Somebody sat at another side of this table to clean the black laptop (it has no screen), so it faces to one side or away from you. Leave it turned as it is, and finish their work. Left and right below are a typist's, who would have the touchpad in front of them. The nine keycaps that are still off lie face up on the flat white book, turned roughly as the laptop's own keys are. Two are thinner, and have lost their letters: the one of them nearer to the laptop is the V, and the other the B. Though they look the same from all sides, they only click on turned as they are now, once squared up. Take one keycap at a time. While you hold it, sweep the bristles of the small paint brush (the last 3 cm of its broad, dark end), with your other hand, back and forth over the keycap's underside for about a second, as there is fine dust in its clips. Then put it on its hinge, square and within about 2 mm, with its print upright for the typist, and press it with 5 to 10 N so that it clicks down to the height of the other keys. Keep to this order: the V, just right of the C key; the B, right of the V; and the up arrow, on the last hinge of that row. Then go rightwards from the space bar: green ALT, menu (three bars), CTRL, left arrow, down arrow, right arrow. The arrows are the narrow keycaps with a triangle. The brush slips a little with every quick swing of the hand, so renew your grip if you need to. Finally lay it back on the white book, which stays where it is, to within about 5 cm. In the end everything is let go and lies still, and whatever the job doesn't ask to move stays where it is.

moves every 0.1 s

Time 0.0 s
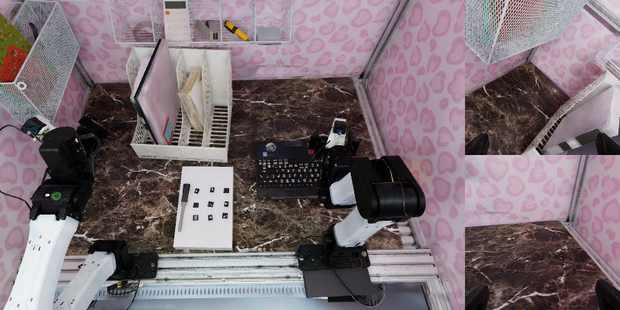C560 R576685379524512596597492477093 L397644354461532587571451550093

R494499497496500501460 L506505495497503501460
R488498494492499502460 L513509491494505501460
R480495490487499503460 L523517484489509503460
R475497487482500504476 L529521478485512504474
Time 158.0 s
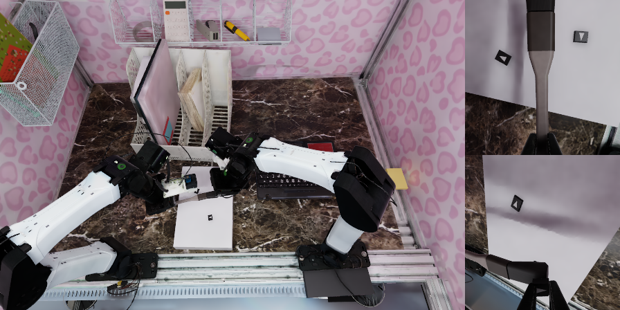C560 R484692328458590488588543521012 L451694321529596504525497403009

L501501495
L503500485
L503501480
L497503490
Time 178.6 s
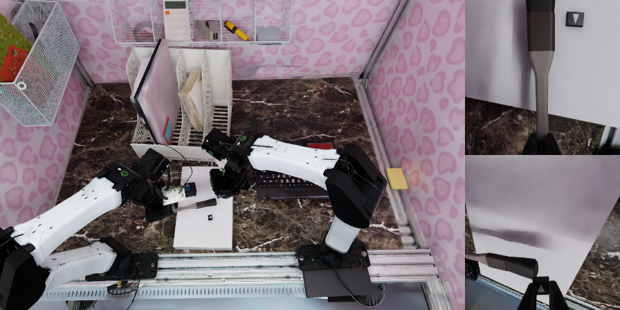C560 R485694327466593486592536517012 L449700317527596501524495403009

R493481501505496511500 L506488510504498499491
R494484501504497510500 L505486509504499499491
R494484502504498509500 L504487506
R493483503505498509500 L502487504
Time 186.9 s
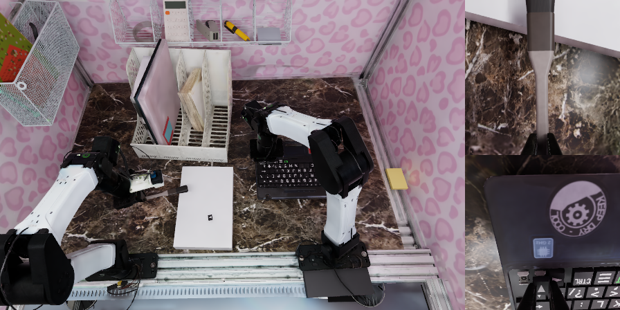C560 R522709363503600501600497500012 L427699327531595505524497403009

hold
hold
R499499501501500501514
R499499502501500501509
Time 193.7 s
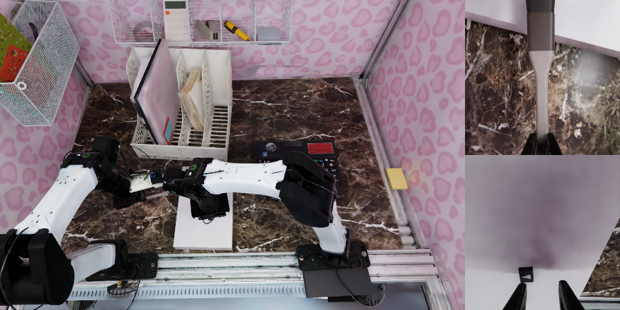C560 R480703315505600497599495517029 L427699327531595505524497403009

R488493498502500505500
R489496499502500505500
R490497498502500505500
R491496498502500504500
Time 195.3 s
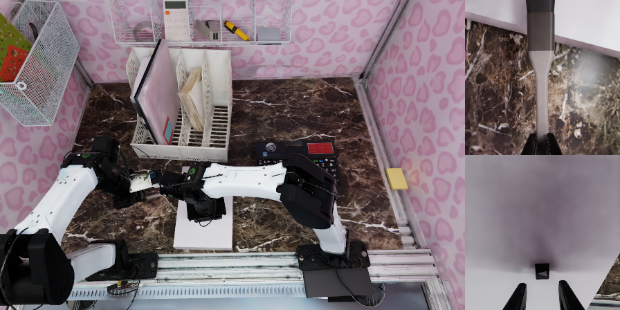C560 R477703314501600499599500517029 L427699327531595505524497403009

hold
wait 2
R500504500
R500507500
R500510500
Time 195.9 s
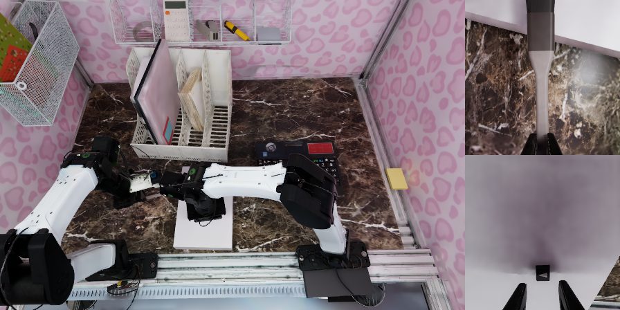C560 R477703315500600500599500517029 L427699327531595505524497403009

R501511500
R501512500
R500513500
R501513500
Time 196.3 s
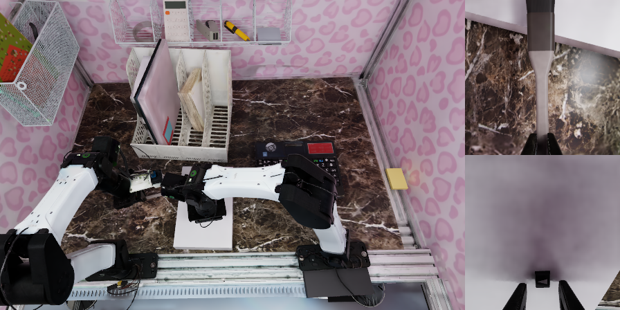C560 R477705315500600500599500517029 L427699327531595505524497403009

R501511500
R501509500
R501508500
R501508500
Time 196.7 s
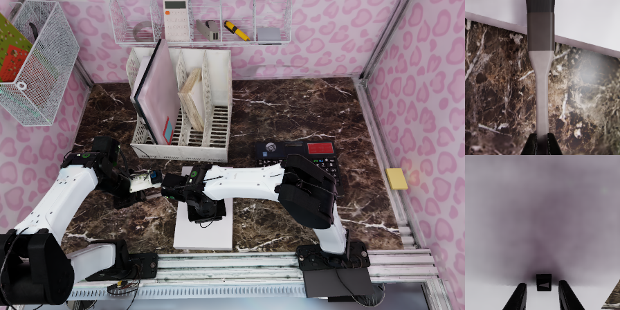C560 R477706315499600500599501517029 L427699327531595505524497403009

R502508500
R502507499
R502507499
R502505500
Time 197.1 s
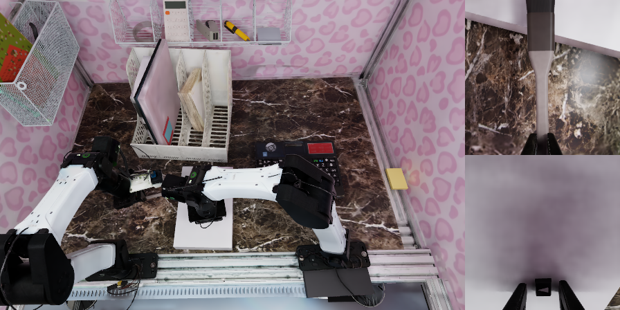C560 R477707315500600500599500517029 L427699327531595505524497403009

R501502500
R501502500
R501502500
R501502500
R501502500
R501502500
R501502500
R501502500
R501502500
R501502500
R501502500499500499479
R501502500499500499479
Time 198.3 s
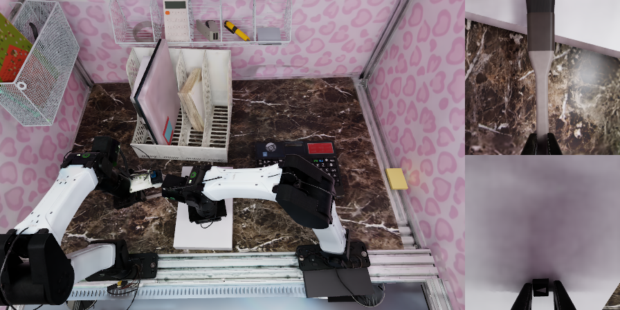C560 R477707315501600500599499517016 L427699327531595505524497403009

R499502499499500500489
R499502499
R499502499
R499502499
R499487499499500500504
R499472499
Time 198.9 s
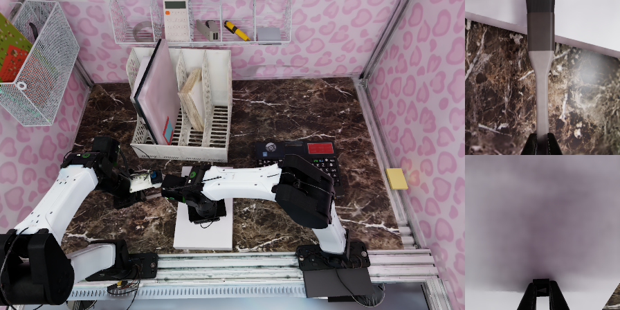C560 R477707315502600500599498517012 L427699327531595505524497403009

R499469499
R500459501498499509500
R501453503497498516500
R505448509496497523500 L514500496
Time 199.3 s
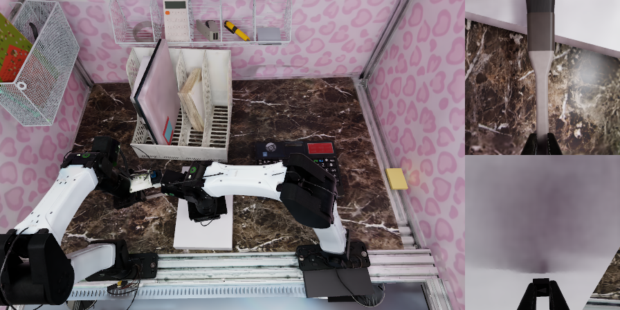C560 R479702315499600497598501517012 L427699327531595505524497403009

R503444517497496528500 L528500492
R502454520497495528500 L540500489
R500464519498494526500 L541499489501497500491
R499472516498493524500 L537499492502494500491
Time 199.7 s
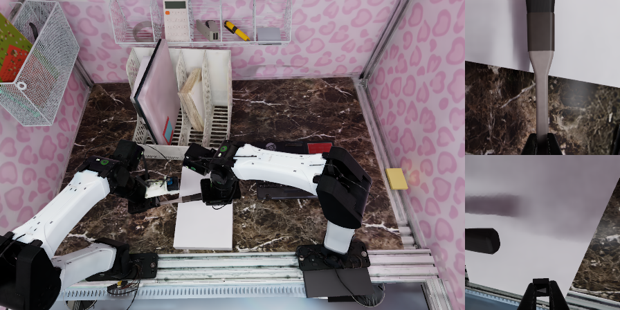C560 R484694322481598492597520516012 L440699322530595501517496402009

R495474509500493519500 L523500498502492500491
R493474509501493519500 L519500500502491500491
R493474509501494519500 L518499501502492500491
R495475509501495518500 L520499499502495500491
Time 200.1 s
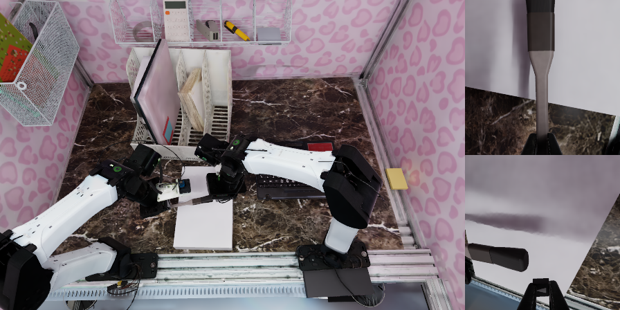C560 R485694325472595488594530518012 L447699319530595502520496402009

R496474510502496517500 L518499500502496500491
R493474506503496515500 L511500503502495500491
R492478502503496513500 L506496505502496500491
R491481501504497511500 L503492506503496500491
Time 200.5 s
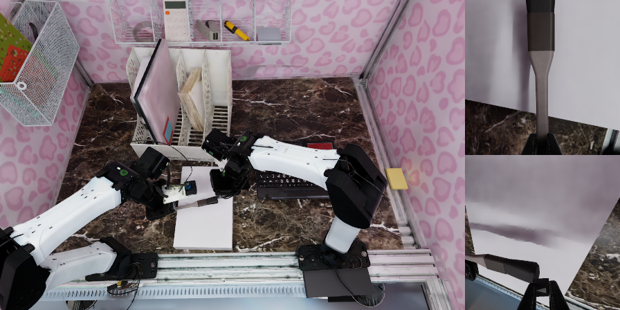C560 R485694327467593487592535519012 L450699318529596502523495403009

R492483501504497510500 L502489506503498500491
R492483501504498510500 L502486506503498500491
R492484502504498510500 L502485505
R492485502504498510500 L501485504
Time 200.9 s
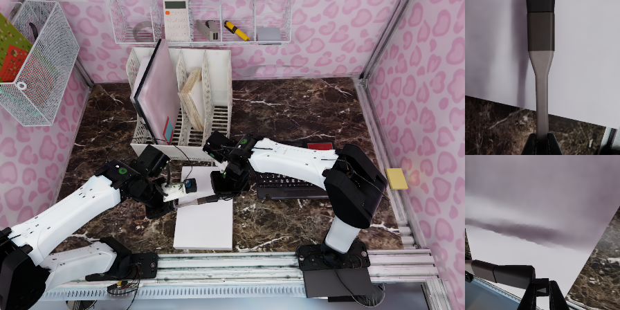C560 R486697327466593487591536519012 L450697319529596503524496403010

R492483502503498509500 L502487503
R492480502503499509500 L502489504
R492479502503499509500 L502492504
R492479502503499509500 L502492504503500499491
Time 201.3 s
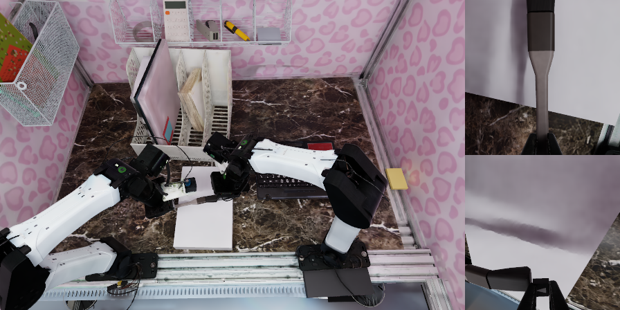C560 R485697327465593487591537520012 L450696319528596503525496403010

R492479502503499509500 L503492505503500499491
R493479502503499509500 L503492505503500498491
R493481502503499508500 L503493505503500498491
R493485501503499506500 L503495503503500498491
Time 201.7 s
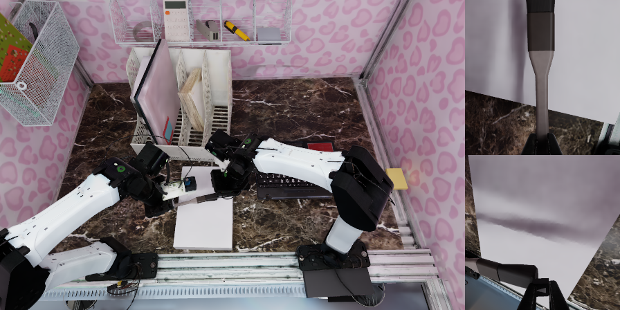C560 R484693327460591489589541520012 L450694319528596504525497403010

R495492500501499504500 L503497503
R498498500 L502498502
L501500502
L501500502
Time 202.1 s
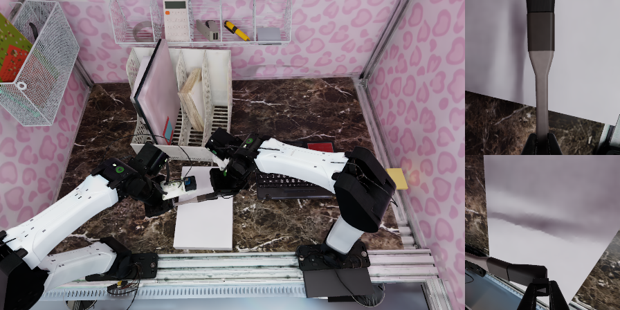C560 R483692327458590489588544521012 L451694320529596505524498403009

hold
hold
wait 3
L497500505
L495500511
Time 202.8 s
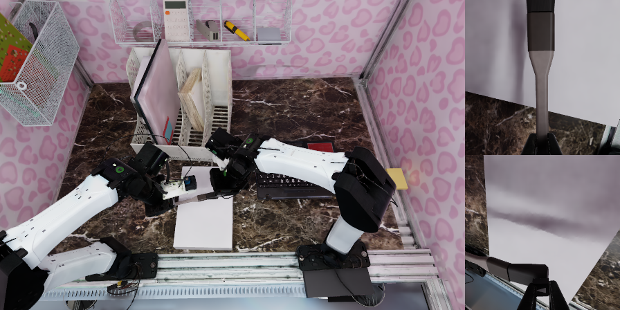C560 R483692327458590489588544521012 L451694320529595506525498403009

L498499504
L502500494
L505501483
L505501478
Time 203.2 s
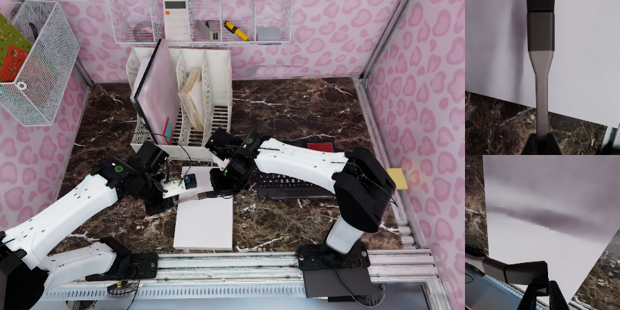C560 R484692327458590488588543521012 L452692320531595508524500403009

L499504489
L493507500497499502491
L491507510496500503491
L492506514496500502491
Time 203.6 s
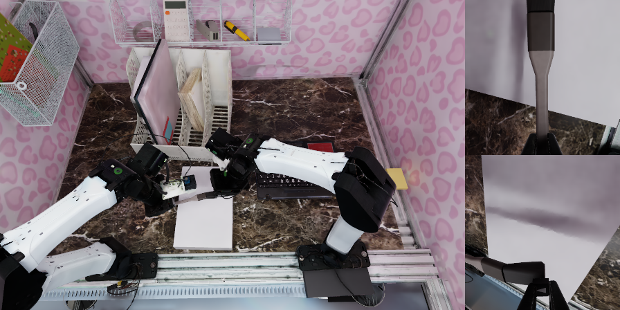C560 R484692327458590488588543521012 L450693321529595507526499404009

L498503504498502501491
L503501491499503500491
L505500482499503499491
L505501477
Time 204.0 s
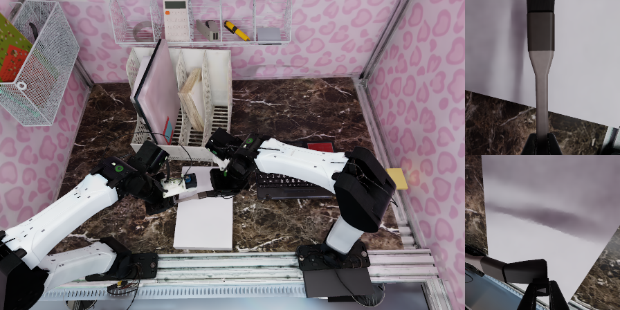C560 R484692327458590488588543521012 L452692321530595508525500403009

L498505487
L494507499496500502491
L492507509496500502491
L492506513497501502491
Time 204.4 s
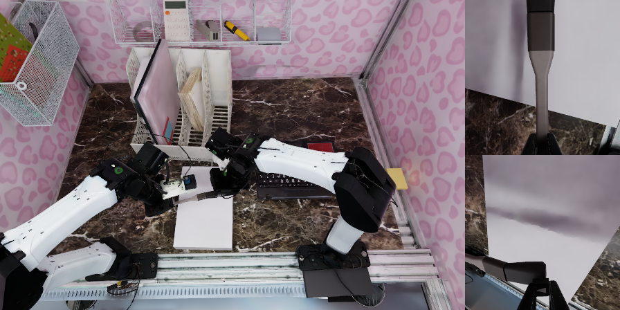C560 R484692327458590489588543521012 L450693321529595507527499404009

L498502503498503500491
L503500491499504499491
L506501482499503499491
L506501477
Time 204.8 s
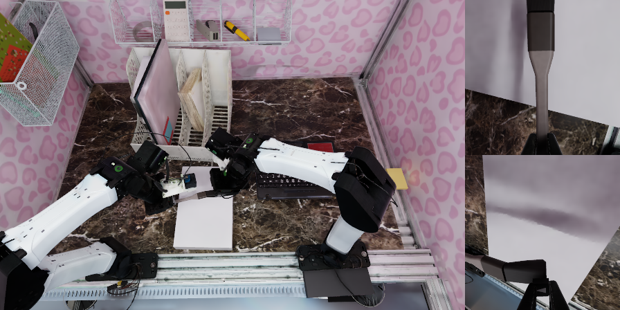C560 R484692327458590489588543521012 L451692320530595508524500403009

R508499506501501497500 L500505481497496501491
R516498512501502495500 L495509487496491502491
R526499521502504491500 L492511490496485502491
R534503528502505488500 L491513491497482502491
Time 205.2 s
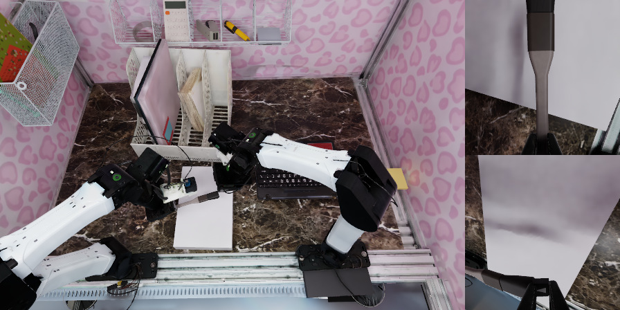C560 R487690332460591492589540519012 L452693317530595509532499405009

R535506525501504487500 L491512492498481502491
R535510525500504486500 L492512494498480502491
R536515525499504484500 L493513495498478503491
R534516523499504485500 L494513495498479503491
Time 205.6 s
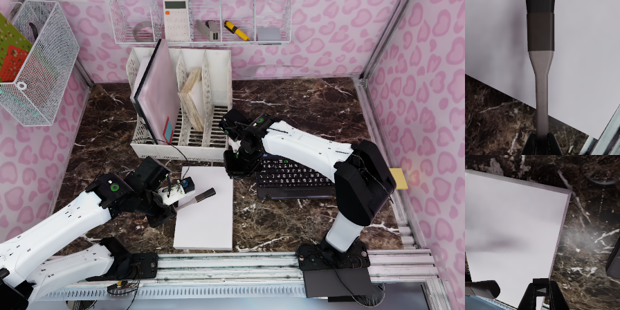C560 R496691342469595497594531514012 L451694315529595514548498412009

R535517524499504485500 L496513495499478503491
R536518525499504485500 L496513496499477503491
R533517524499503485500 L496512497499478502491
R533520525499504485500 L496511498500476502491
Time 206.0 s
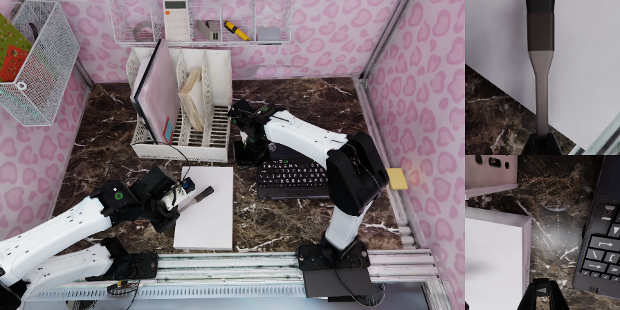C560 R505694352480598500598520509012 L452696313526595517563497422009

R533521525499504485500 L496511498500475503491
R532521522499504485500 L497511498500477503491
R530523520499504486500 L496511499500476503491
R525523515499503487500 L495513499500476504491
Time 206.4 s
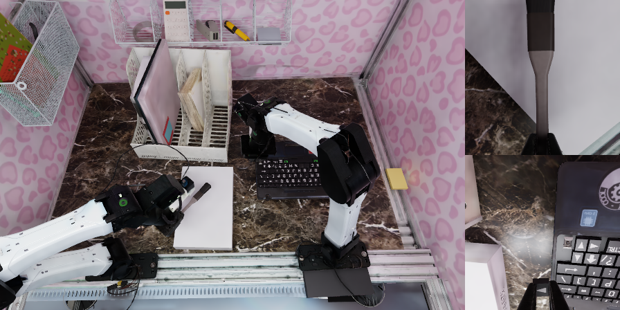C560 R512699361491600502600509504012 L454697311523595522577497436009

R521522512498502489500 L494513499500477504491
R516517508499502491500 L493512501500482504491
R512516505499502492500 L493511501501480505491
R509516503499502493500 L494512499501479505491
